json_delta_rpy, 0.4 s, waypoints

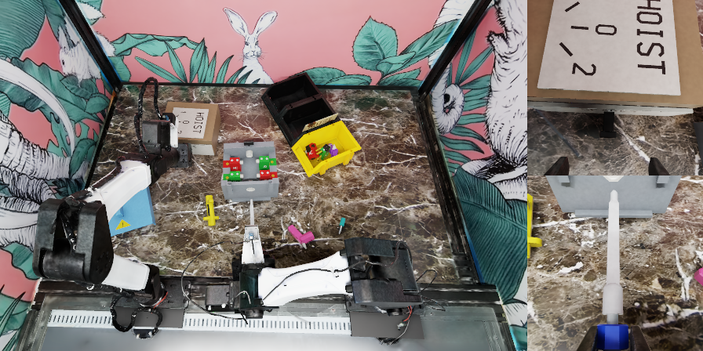R 107 38 72, 76 6 -65, 7 -100 0, 21. L 390 268 99, 64 -5 -77, -2 -100 5, 57. Camera -97 6 875, 47 1 -88, 2 -100 0

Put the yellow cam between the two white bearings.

{"right": {"position": {"x": 0.1, "y": 0.0, "z": 0.1}, "rotation": {"roll": -0.1, "pitch": 0.1, "yaw": 0.0}, "grip": 0.00}, "left": {"position": {"x": -89.4, "y": -28.9, "z": -8.4}, "rotation": {"roll": -9.5, "pitch": 14.5, "yaw": -1.8}, "grip": 0.52}}
